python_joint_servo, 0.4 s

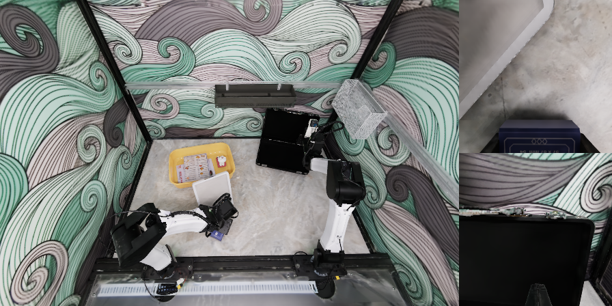R joints -4 122 75 43 6 0, 607 -364 205, 98 -17 -6, -17 -98 0, 0. L joints -56 86 36 -22 -10 -29, 181 91 19, 32 -15 -93, -43 -90 0, 60. Camera -135 60 891, 65 -1 -76, -1 -100 0
right.servo_j([-0.075, 2.136, 1.301, 0.758, 0.107, 0.000])
right.gripper.move(0.000)
left.servo_j([-0.972, 1.497, 0.620, -0.382, -0.181, -0.508])
left.gripper.move(0.060)

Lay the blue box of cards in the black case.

right.servo_j([-0.015, 1.814, 1.187, 0.350, 0.211, -0.033])
right.gripper.move(0.012)
left.servo_j([-0.997, 1.462, 0.843, -0.650, -0.204, -0.633])
left.gripper.move(0.057)
